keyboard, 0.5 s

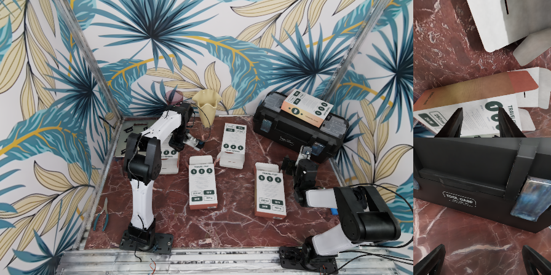R 413 794 485, 29 38 88, 95 -4 -30, 90. L -133 792 559, -11 99 8, -29 5 -96, 40. Camera 883, 0 79 61, 100 0 0

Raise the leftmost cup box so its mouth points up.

L> a3 f7 s48 k4 e19 l2 x1
